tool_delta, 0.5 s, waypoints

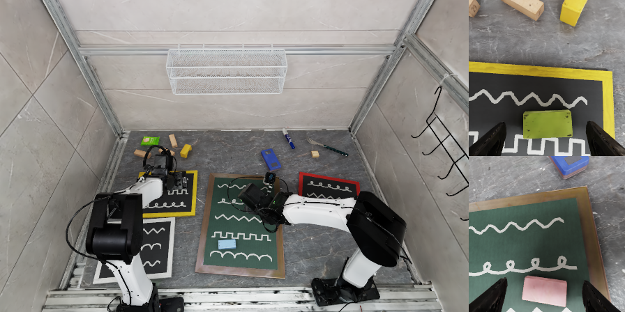R 108 823 434, 1 78 63, 98 11 -15, 79. L -244 847 538, -5 83 56, 99 -2 12, 80. Camera 898, 1 78 62, 100 -1 0

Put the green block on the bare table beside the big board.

R485489502492498505499 L506502499500500500499
